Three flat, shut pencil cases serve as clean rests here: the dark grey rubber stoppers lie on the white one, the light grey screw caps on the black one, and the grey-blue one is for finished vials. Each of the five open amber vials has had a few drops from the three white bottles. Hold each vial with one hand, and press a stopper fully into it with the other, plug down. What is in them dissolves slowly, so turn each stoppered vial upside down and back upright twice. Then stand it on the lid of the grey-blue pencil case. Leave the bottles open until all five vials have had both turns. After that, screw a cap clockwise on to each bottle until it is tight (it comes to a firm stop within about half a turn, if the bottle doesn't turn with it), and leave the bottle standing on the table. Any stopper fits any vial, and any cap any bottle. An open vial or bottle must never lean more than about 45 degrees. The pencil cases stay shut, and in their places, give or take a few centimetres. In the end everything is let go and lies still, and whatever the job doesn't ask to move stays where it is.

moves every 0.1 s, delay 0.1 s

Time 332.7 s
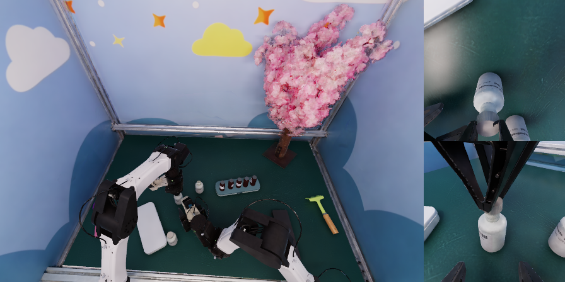C547 R469706349445529578582500557051 L462698359501600495492505600022

R486509518 L496503499488501492490
R487509519 L496502499489501492490
R488509518 L495502500489502492490
R488509516 L495502500489502492490
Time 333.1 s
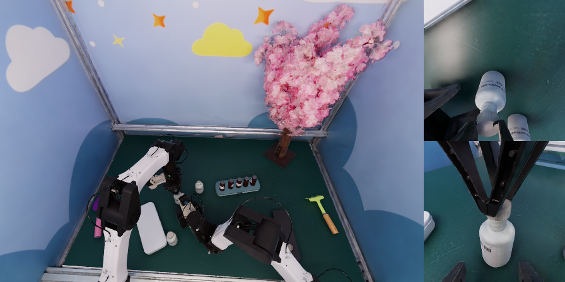C547 R466708353445529578582500558051 L462698360508599486492515599022

R492507511 L496502499492502494490
R493506511 L496503499493501495490
R494505511 L497503500494501496490
R493505512 L496504503494501496490
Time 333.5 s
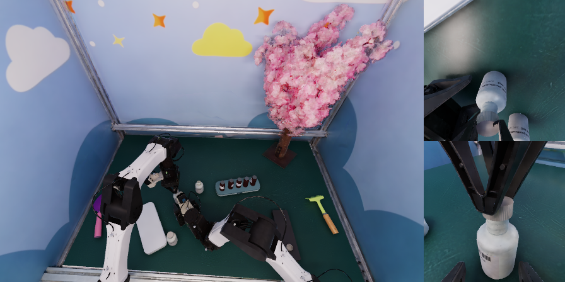C547 R463710356445529578582500558051 L461698361513597478494523597022

R496504510 L496504502496501497490
R496505509 L497504502497501498490
R495505509 L498505503
R493505511 L498505505498500498490
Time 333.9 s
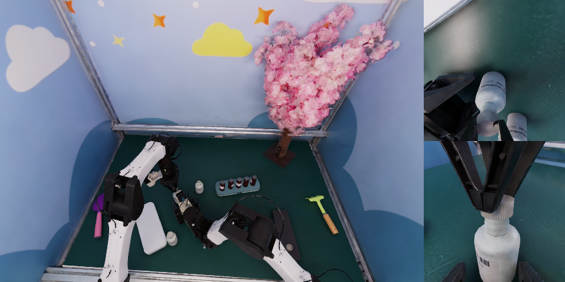C547 R462711358445529578582500557051 L460698363516596475494526596022

R495505510 L497505505
R497504508 L498506503
R498503507 L499505500
R498502506 L500505499
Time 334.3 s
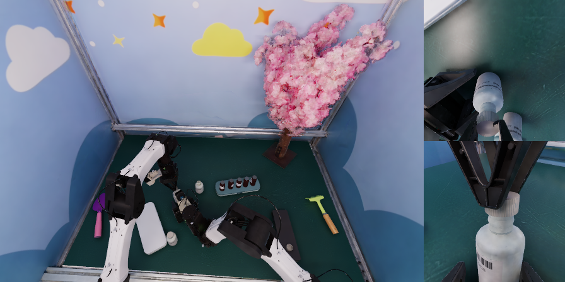C547 R461712359445529578582500557051 L459698364517595475493527596022

R498501505 L500505499
R499501505 L500505499
R499501505 L500505499
R499501505 L500505499
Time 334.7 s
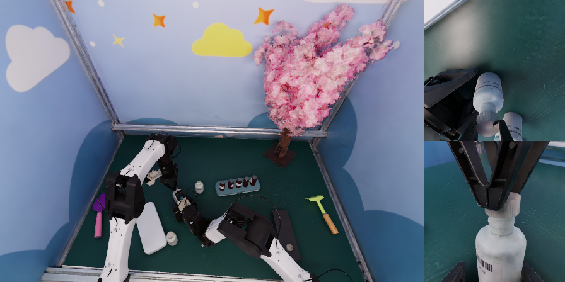C547 R461712360445529578582500557051 L459698364517595475493527596022

R500501503 L500505499
L500505499
L500505499
L500505499
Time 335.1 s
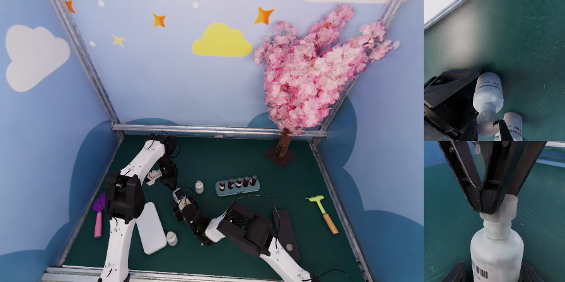C547 R461713361446529579582500557051 L459698364517595475494527596022

L500505499
L500505499
R500500500500500501460 L499505499
R500500500500500501460 L499505499
R499500498499499501463 L500505499
R499500499499499501463 L500505499
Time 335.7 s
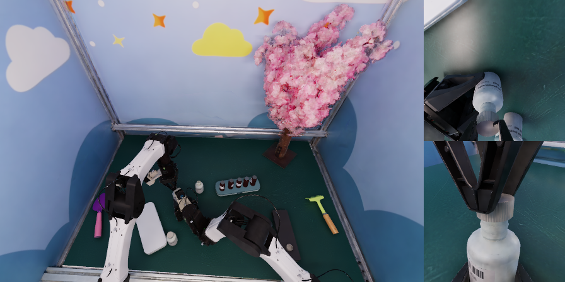C547 R461713361446529579582499557037 L459698364517595475494527596022

R499500499500500501464 L500505499
L500507499
L501510498
L501511498
L501511498504523494490
L500511498508546489490
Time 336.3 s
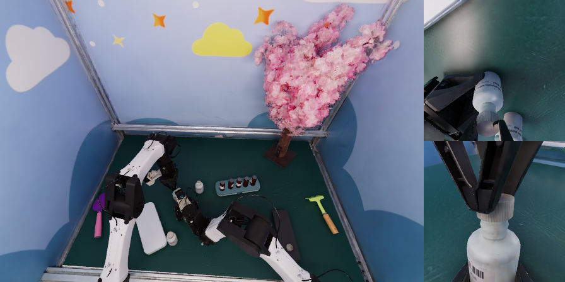C547 R461713361446529579582500557037 L459698364518595475495527596022

L501511498512564484490
L500511498513574481490
L501511498514579480490
L500510498515582480490
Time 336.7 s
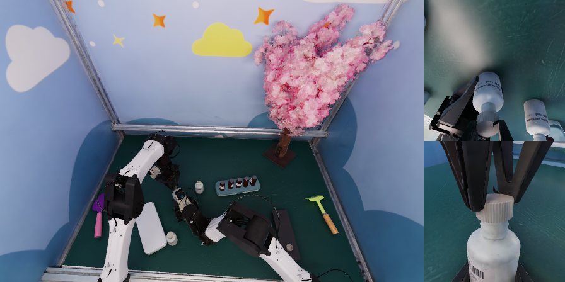C547 R461713361446529579582500557037 L459698364519595475549513586022

L500511498515583479490
L500510498515583479490
L500510498515583479490
L500509498515583480490
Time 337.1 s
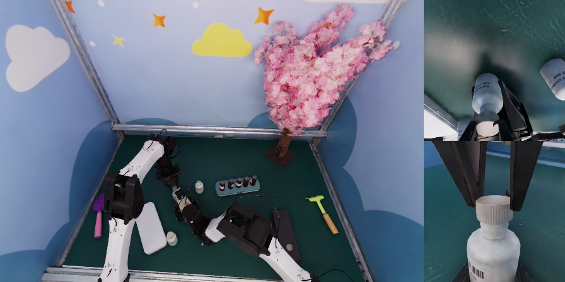C547 R461713361446528579582500557037 L460699364520594474597484517022

L500508498511560486490
L499507498507538492490
L499507499503521496490
L499507499502512499490
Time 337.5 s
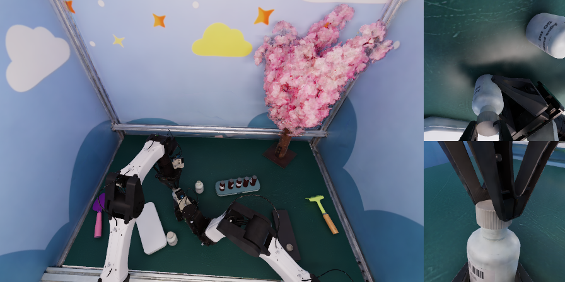C547 R461713361446528579582500557037 L460699364520594473592473472022

L499507499501507500490
L499507499500504501490
L499507499500503501490
L499507499500503501490
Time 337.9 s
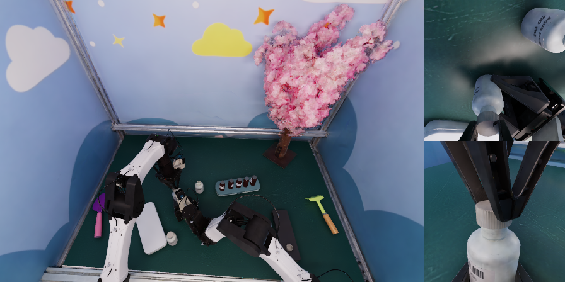C547 R461713361446528579582500557037 L460699364520594473590472467022

L499507499
L499507499
L499507499
L499507499
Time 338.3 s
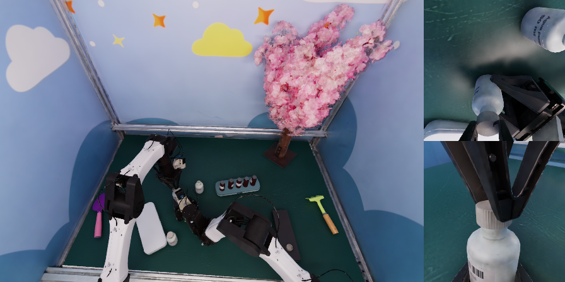C547 R461713361446528579582500557037 L460699364520594473590472466022

L499507499
L499504499
L498502500
L498502500504524496490
L498502500509546490490
L498502500513564485490
L498502500515574482490
L498502500511556487490
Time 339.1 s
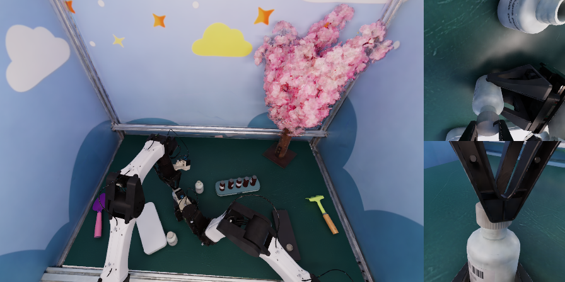C547 R461713361445528579582500557037 L460699364519594472567467433022

L498502500507537492490
L498502500504521496490
L498502500503513498490
L499502500502509499490
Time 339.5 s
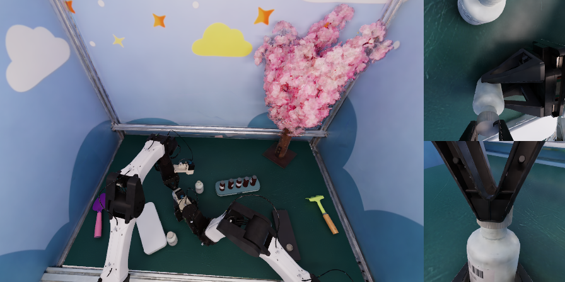C547 R461713361445528579582500557037 L460699364519594472537467413022

L499502500501507500490
L498502500501505500490
L499502500
L498502500
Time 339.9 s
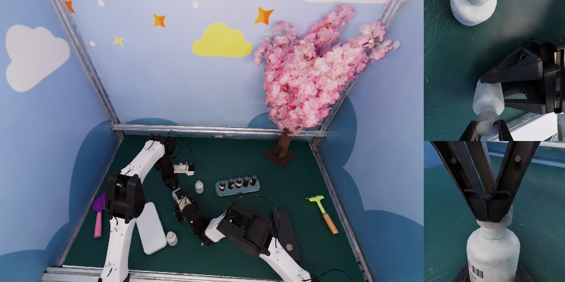C547 R461713361445528579582500557037 L460699364518594472531467411022

L499502500
L499502500
L499502500
L499502500
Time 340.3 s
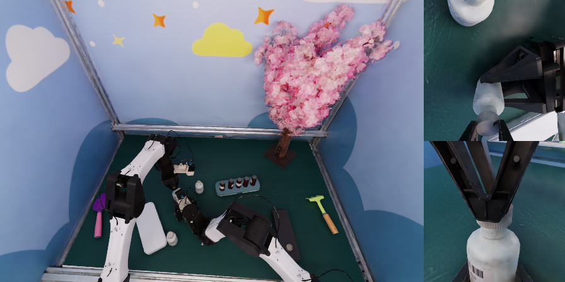C547 R461713361445528579582500557037 L460699364518594472529467410022

L499502500503516497490
L499502500507532493490
L499502500510547489490
L499502500512558485490
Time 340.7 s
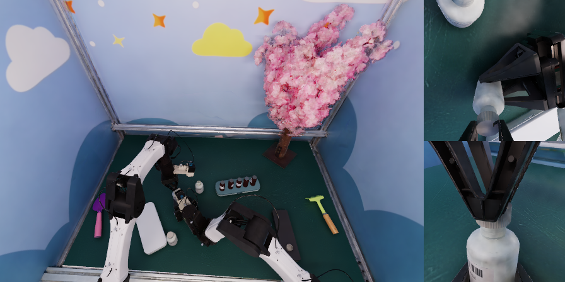C547 R461713361446528580583500556037 L459699364518594472518469407022

L499502500510548488490
R498500499 L500501500507535492490
R498500499 L500501500506525495490
R498500499 L499501500505520496490
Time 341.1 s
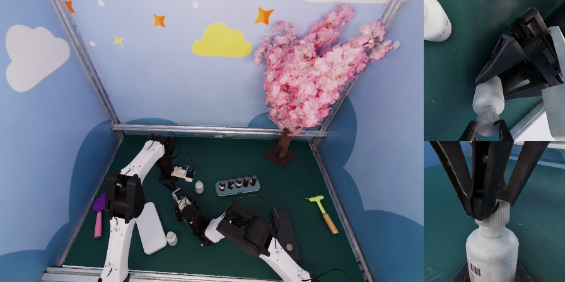C547 R461713361447528580583499555037 L459699364518594472486474404023

R498500499 L500501501504516497490
L500501501503514498490
R498500499 L500501501503512498490
R498500499 L500501501503511499490
